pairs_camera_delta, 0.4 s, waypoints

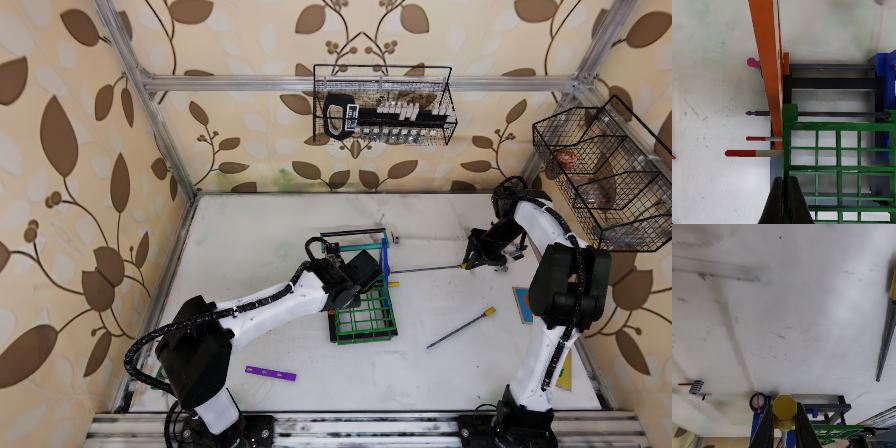R 358 107 940, -33 63 70, 10 77 -64, 13. L -1 171 847, -4 21 98, 99 -9 6, 3. Camera 898, 0 -63 -77

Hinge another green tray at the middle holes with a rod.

R: position x=+0 y=+0 z=+3 rotation rx=+0.6 ry=+0.1 rz=+0.4 grip=-13 | L: position x=+1 y=+9 z=+6 rotation rx=-0.9 ry=+0.4 rz=+0.0 grip=-3
